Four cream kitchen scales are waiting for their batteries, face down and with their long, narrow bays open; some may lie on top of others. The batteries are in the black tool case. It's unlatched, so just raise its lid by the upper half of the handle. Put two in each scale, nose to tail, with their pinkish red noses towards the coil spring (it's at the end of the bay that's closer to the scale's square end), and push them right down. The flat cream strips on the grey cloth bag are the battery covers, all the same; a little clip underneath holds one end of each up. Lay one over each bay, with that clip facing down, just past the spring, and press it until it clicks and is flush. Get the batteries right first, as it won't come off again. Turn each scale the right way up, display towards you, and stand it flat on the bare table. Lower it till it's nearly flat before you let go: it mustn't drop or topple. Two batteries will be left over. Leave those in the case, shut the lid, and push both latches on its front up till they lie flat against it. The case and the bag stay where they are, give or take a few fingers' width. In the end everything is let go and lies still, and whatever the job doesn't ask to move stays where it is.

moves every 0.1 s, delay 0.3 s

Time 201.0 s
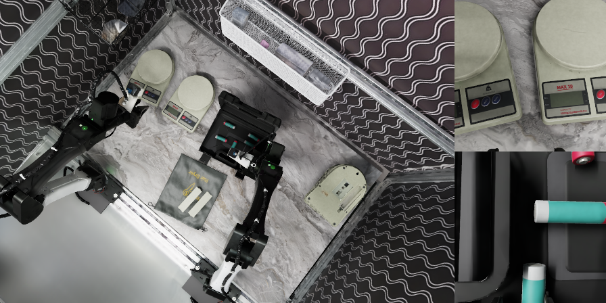C584 R518771275459587526545495589025 L424741322540572556579504438035

R501501502
R501501502500502499494
R501501502500501499494
R502500502500501499488
R502500501500500498489
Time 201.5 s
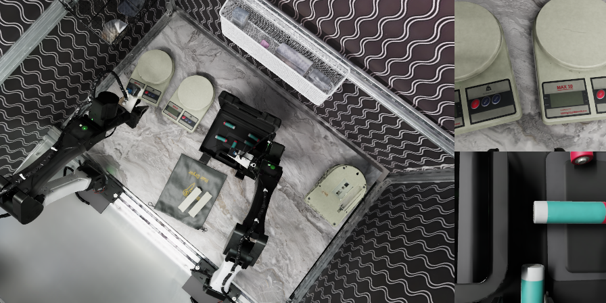C584 R518771275459587526546495588024 L424741322540572556579504438035

R502500500500500499491
R502500499500500499493
R502501499500500499495
R502500499500500499495
R502500499500500499504
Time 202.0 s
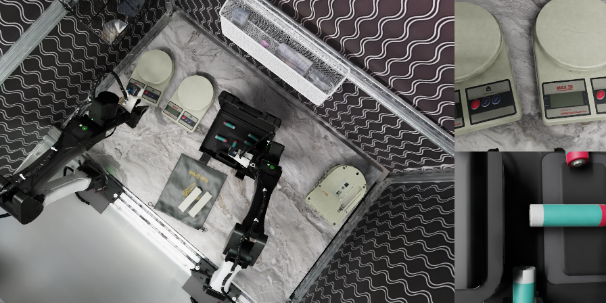C584 R518771276459587527547495588013 L424741322541572556579504438035

R502500499
hold
hold
R502501499
hold
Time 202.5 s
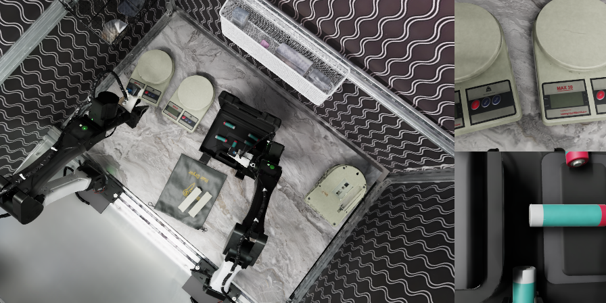C584 R518771276459587527547495588013 L424741322541572556579504438035

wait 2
R502493500501500499500
R502486501503500498500
R503475504506500497500
R504463507509500496500
R502446505511502497500
R498431502513503498500
R513420502516511499500
R530417504518519500500
R550437496515528503500
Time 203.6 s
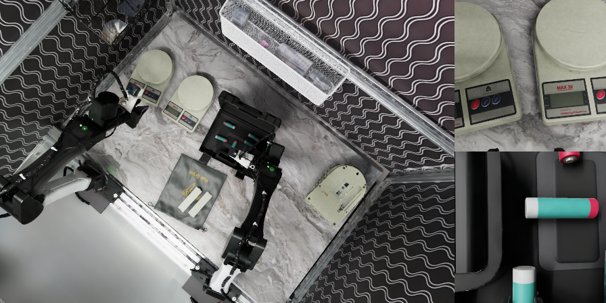C584 R519766276464588530547490588013 L424741322540572556579504438035

R567457486511536506500
R573474478508541509500
R573480477507543510500
R572478478509543509500
R573474480510543508500
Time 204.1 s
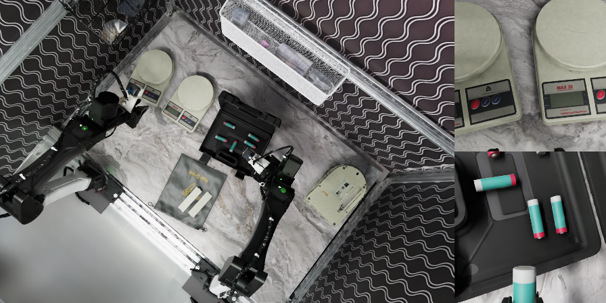C584 R536748271478584549570479568013 L424741322540572556579504438035

R574472479511544507500
R575472479510544506500
R573474477510544506500
R573475476509544506500
R575477477509545506500
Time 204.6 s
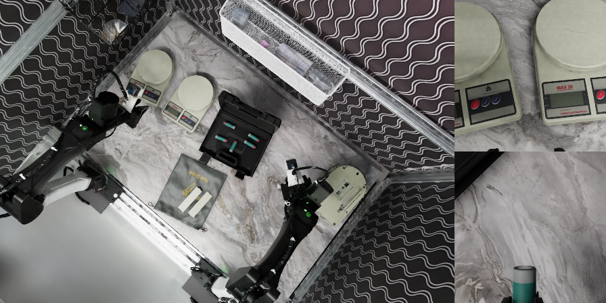C584 R565750256500583555597487519013 L424741322540572556579504438035

R578479479509545505500
R578483481509542505500
R577485482510539504500
R568487486510532502500
R558490489509525501500
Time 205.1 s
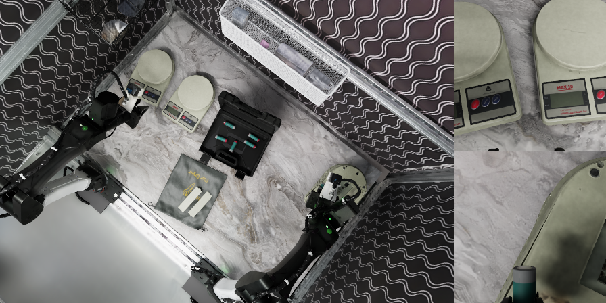C584 R589748243523583551595494468013 L424741322540572556579504438035

R541495494507517501500
R530498497506511500500
R518495500505506500500
R512490503505503499500
R510485505506501498500
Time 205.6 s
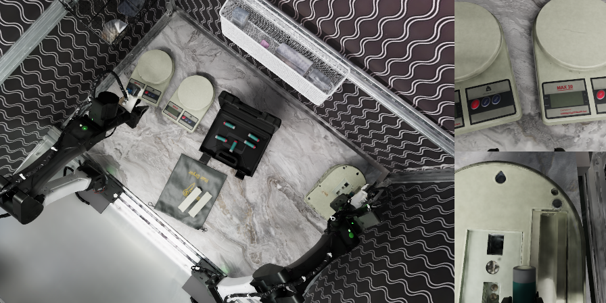C584 R613750235539582542574499432013 L424741322540572556579504438035

R509483506506500497500
R509483506506500497500
R509483506506500497500
R508485506505500497500
R505490505504500498500
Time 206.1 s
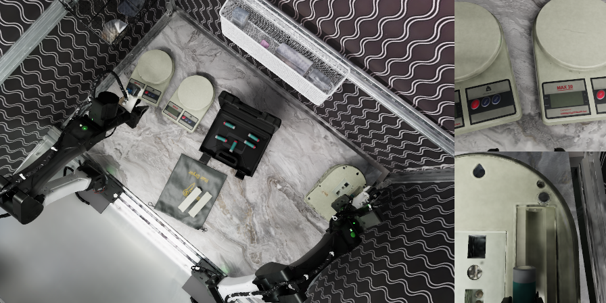C584 R614752234539583540571500430013 L424741322540572556579504438035

R502496504
R501499503
R501499502
hold
hold
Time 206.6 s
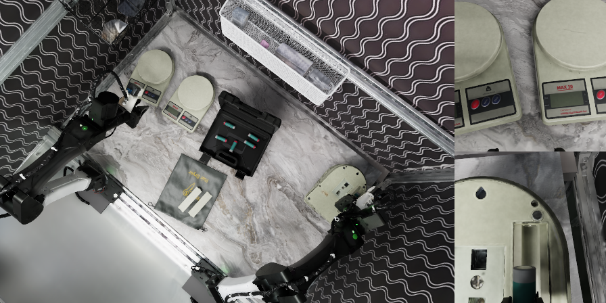C584 R616748235541580543571501429013 L424741322540572556579504438035

hold
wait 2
R502504502499499501500
R504507504
R510509507
R513511509499498500500
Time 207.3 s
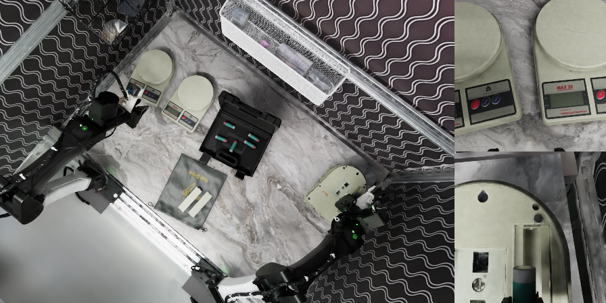C584 R617748235542580544571502429013 L424741322540572556579504438035

R511511508
R506512505
R500514501498498502500
R497514500498498502500
R495511499498498502500
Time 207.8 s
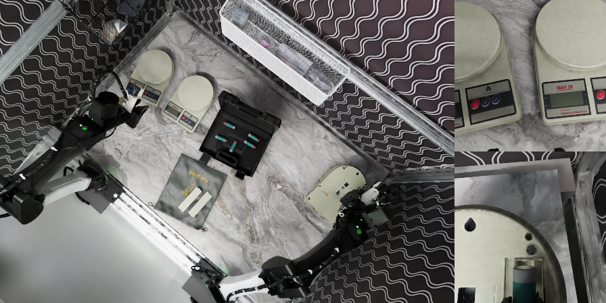C584 R623751239543578545571501430013 L424741322540572556579504438035

R495509499
R495509498
R495509498
R495509498
R496508498
R497504499
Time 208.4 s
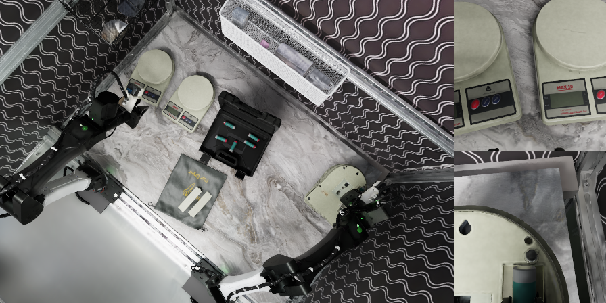C584 R623753240543578545571502430013 L424741322540572556579504438035

hold
hold
hold
hold
R500499500500500500514
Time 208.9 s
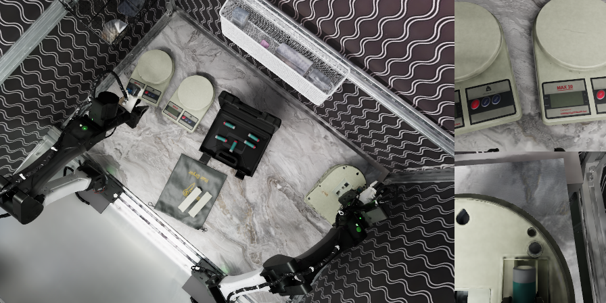C584 R622755239541580544572501431013 L424741322540572556579504438035

R500499500500500500509
R500499500500500500505
hold
hold
hold
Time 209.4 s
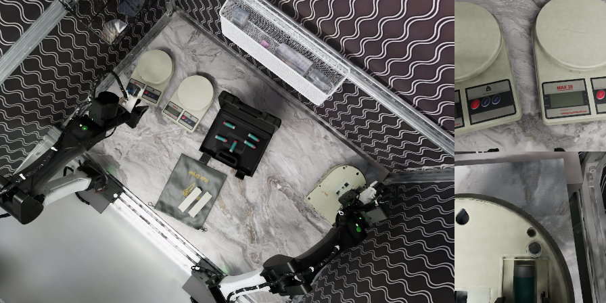C584 R623755239541580544572501431021 L424741322540572556579504438035

R499493500
R498487500501500499500
R493481494
R487475487500500500500
R483471484
R483467483
R490470489
R495476493
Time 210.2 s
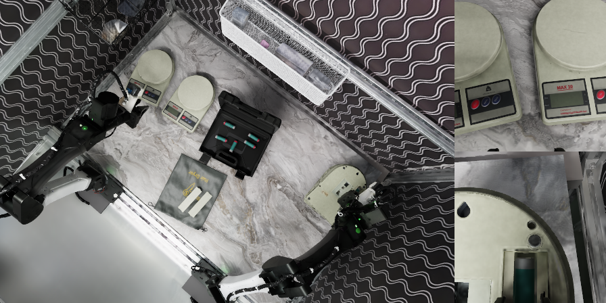C584 R621754238540580544572501431021 L424741322540572556579504438035

R498484495
R498487496
R498487496
R498487496
R499487496
